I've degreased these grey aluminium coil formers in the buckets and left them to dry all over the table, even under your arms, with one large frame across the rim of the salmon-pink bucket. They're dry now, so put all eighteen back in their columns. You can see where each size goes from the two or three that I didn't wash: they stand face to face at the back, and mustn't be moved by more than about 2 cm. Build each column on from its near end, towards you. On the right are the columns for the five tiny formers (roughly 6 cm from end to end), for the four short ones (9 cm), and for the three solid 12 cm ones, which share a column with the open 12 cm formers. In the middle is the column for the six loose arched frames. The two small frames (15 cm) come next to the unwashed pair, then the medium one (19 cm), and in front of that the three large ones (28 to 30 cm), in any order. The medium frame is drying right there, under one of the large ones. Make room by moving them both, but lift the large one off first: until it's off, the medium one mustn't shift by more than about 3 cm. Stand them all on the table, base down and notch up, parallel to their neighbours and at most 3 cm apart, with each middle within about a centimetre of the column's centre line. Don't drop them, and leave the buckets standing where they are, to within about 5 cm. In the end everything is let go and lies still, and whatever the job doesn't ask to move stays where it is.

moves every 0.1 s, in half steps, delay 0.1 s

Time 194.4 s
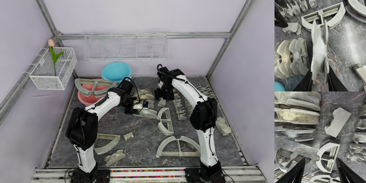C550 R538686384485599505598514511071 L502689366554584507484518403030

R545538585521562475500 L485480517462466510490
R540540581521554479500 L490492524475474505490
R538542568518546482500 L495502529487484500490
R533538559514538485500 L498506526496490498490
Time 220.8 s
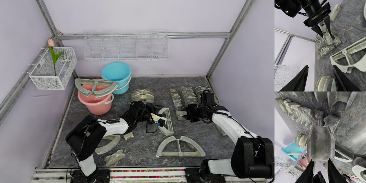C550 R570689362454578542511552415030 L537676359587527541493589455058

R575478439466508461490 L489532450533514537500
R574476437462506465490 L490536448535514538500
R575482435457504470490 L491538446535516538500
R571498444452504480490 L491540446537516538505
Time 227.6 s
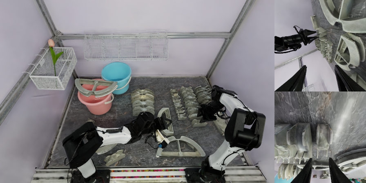C550 R599697357475597500511503401039 L543681342585539537455589509066

R542466483503442486505
R543482486503440486510
R547486492504438487507
R548490497504438487511
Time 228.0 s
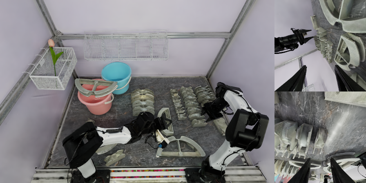C550 R603693356480598497532504405046 L543681342585539537455589509066

R547492499503436486507
R547494499500436487511
R547494499500436487507
R550494498499436488510
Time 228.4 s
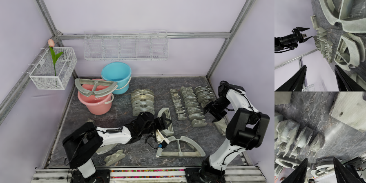C550 R610692356487599494560503420061 L543681342585539537456589509066

R549496496497436487507
R549494496497436487511
R549496496495436488507
R549494496495436488508
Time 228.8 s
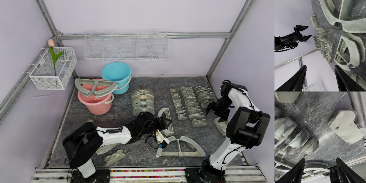C550 R617692356494599492581500441074 L543680342585539537456589509066

R550494498494436490505
R549496496491436491500
R551496496491436491500
R549496496489438490500
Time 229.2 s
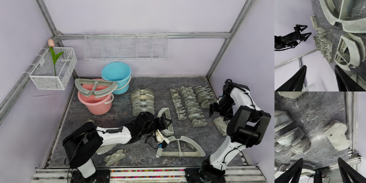C550 R623692356501599489594495466080 L543680342585538537456589509066

R549496496488438492500
R553496497488438492500
R555498498488436492500
R553504497488440492500
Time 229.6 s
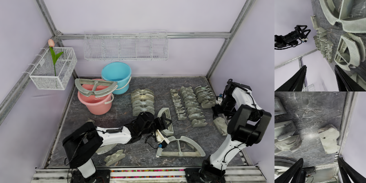C550 R629693355507599486599492490080 L543680342585538537456589509066

R551508501490448493500
R545508504492456494500
R532512503496472496500
R520512501497484496500
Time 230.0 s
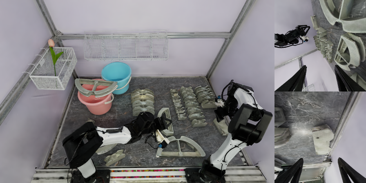C550 R635694354513598483598490517080 L543680342585538537456589509066

R513516497498492499500
R506520492
R505522489496500503500
R504522491
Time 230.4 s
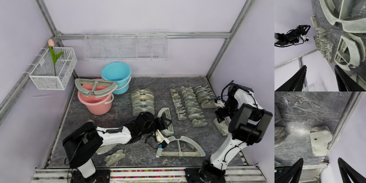C550 R637696354515597483597489521080 L543680342585538537456589509066

R504516493
R503514495
R502508496
R501508498
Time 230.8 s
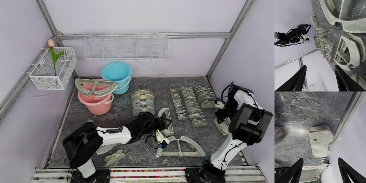C550 R637697353514597483597489520080 L543680342585538537456589509066

R502506496
R502506496
R500506496
R499506497
R498504499
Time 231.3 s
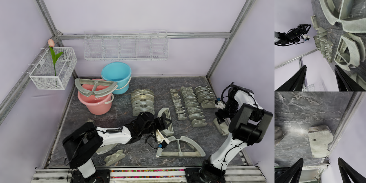C550 R638698353514597482597490521080 L543680342585538537456589509066

hold
hold
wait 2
R504514502
R508528502502500496500
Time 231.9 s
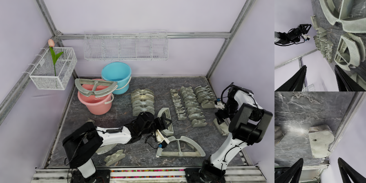C550 R637698353514597482597490521080 L543680342585538537456589509066

R511540501
R512542499
R514536503
R513528502504500496500
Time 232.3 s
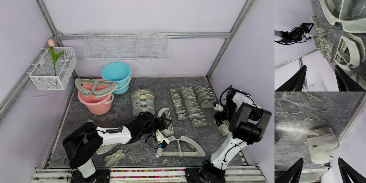C550 R638704352514597481597490521080 L543680342585538537456589509066

R512520504504500496500
R508516502
R507514499501500498500
R505516494
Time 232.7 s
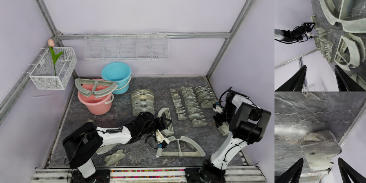C550 R639708352514597483597489521080 L543680342585538537456589509066

R503516490
R502512492498500499487
R504504497498500499487
R504500502500500500493
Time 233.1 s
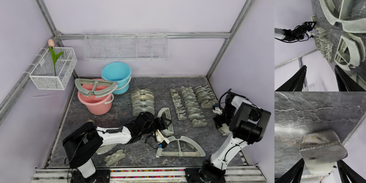C550 R639710350514597482597490521072 L543680342585538537456589509066

R504498502
R505496503
R505496503
R503496504
R503496504
R503496504
R503496504
R501498503
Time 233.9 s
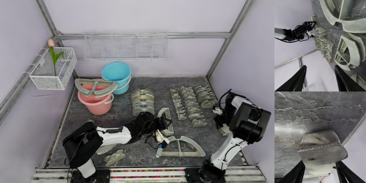C550 R639711350514597482597490521068 L543680342585538537456589509066

hold
hold
hold
R500500500500500500460
R500500500500500500460
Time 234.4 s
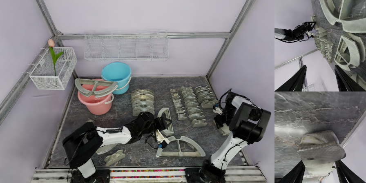C550 R639710351514597482597490521059 L543680342585538537456589509066

R502496501501502498460
R504490502500502496460
R506468501501502494460
R506448501501500494490
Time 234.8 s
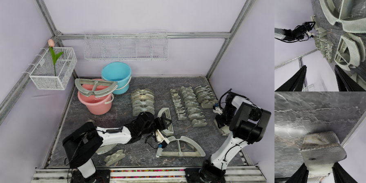C550 R639710351514597482597490521050 L543680342585538537456589509066

R496422498502508496490
R484404496503514499490
R455404496508526506490
R430410496512538513490
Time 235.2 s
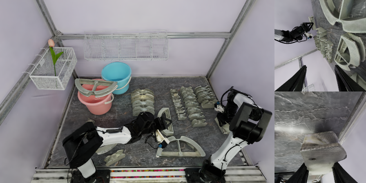C550 R639704351512597480598491518050 L543680342585538537456589509066

R408422505516544517490
R399434514518548518490
R395442517518550518490
R396446515517550520490
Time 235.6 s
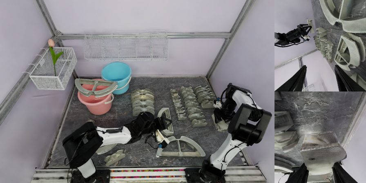C550 R628698353501599483600499500050 L543680342585538537456589509066

R395446508514552521490
R394448503512552521490
R392452493505552525490
R390456487502552528490
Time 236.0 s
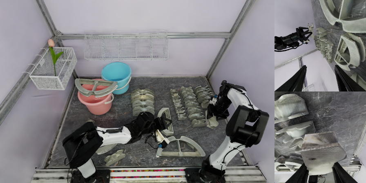C550 R615694356491599489598506482050 L543680342585538537456589509066

R388458482499552529490
R389458480496552530490
R387456479494552530490
R387456479491554531490
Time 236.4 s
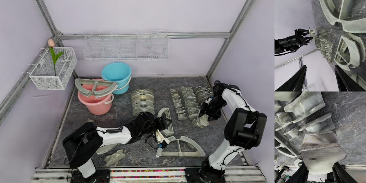C550 R599691355477597491589517459050 L543680342585538537456589509066

R386458477488554532490
R386458474487552531490
R387458475486550533490
R392458479487546531490
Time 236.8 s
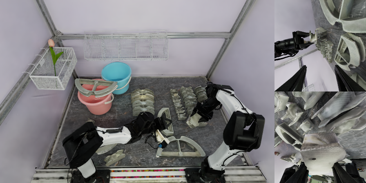C550 R584689352465593491576523439050 L543680342585538537456589509066

R418464486491538527490
R427470490493530523490
R435474492495526520490
R435476492496520518490
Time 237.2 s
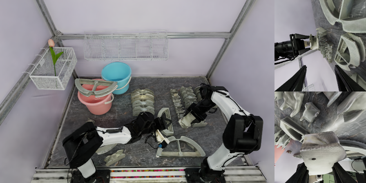C550 R573687350456589490563523426050 L543680342585538537456589509066

R439474492497518519490
R452472494501514516490
R461476494502510514490
R463480493503506513490
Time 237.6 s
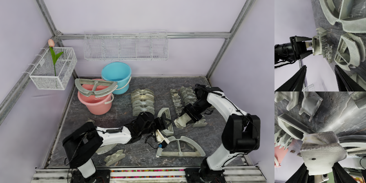C550 R567688349453588488559521422050 L543680342585538537456589509066

R463482493503504513490
R464484491503502513490
R463486493503502513490
R466488492501502512490
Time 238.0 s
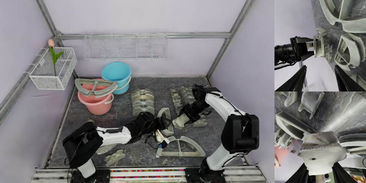C550 R565688349453587488558520421050 L543680342585538537456589509066

R470486494503502513490
R476484495503502513490
R479482494503502513490
R479482494503502513490
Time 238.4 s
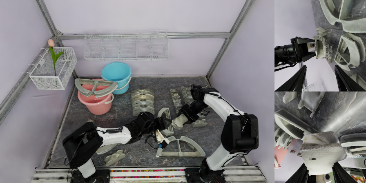C550 R563689349453587488558520421050 L543680342585538537456589509066

R479482494503502513490
R479482494503502513490
R483482494502502510490
R488482496504502506490
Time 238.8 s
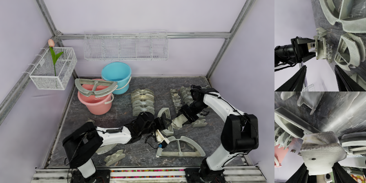C550 R562689349451586487557521421050 L543680342585538537456589509066

R492486498504502504490
R496492498
hold
hold
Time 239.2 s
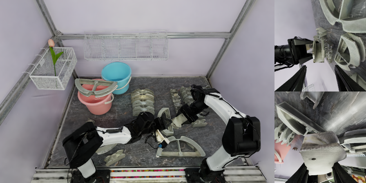C550 R560686348448585489556524420050 L543680342585538537456589509066

R502504501
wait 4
L511498510496506498500
L523498521491510496500
L535498524494508495500
L537494530498504495500
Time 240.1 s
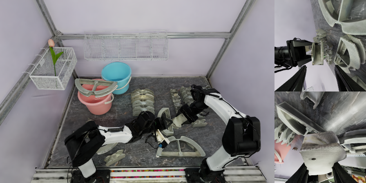C550 R560687348448585490556524420050 L544682342585539534456589509066

L534492521501500494500
L530488520501498494500
L525484517504498493500
L522482513503498495500
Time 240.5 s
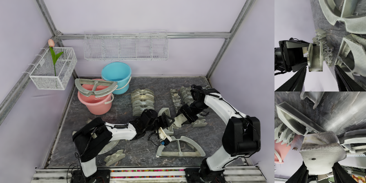C550 R560687348448585490556524420050 L549684346586540533456589508066

L521486508
L522488504500500496500
L523492503
L521490502
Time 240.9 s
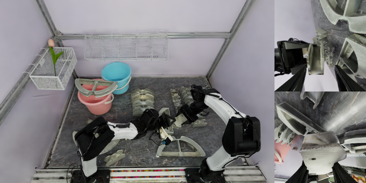C550 R560687348448585490556524420050 L551685346586539533456589508066

L519486503499500497480
L516484504500500496480
L513482504500500496488
L510488503
